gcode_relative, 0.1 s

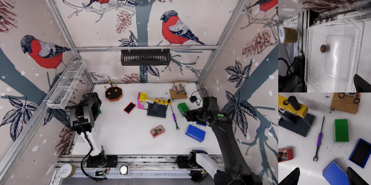R 255 -292 216, 55 15 -82, 27 -96 0, 76. L 213 427 99, -58 33 -74, 80 7 -60, 89. Camera -121 34 899, 64 2 -77, 1 -100 -2

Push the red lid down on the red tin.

T1 G91 G1 X0.0 Y0.0 Z0.0 A0.0 B0.0 C0.0 S76.5
T2 G91 G1 X0.5 Y-0.2 Z-0.1 A0.0 B0.0 C0.0 S89.7
